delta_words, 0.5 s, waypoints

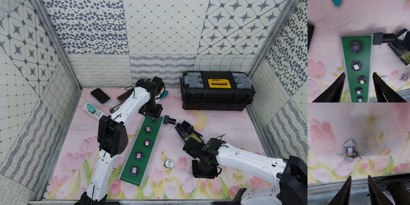R 221 821 245, 6 100 -5, 99 -7 -8, 34. L -10 756 528, 6 99 9, 94 -2 -34, 59. Camera 887, 0 77 64, 100 0 0

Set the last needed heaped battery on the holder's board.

R left 15 down 3 away 14 cw 18 tipright 4 open 1 L right 12 down 38 away 44 tipaway 3 open 1
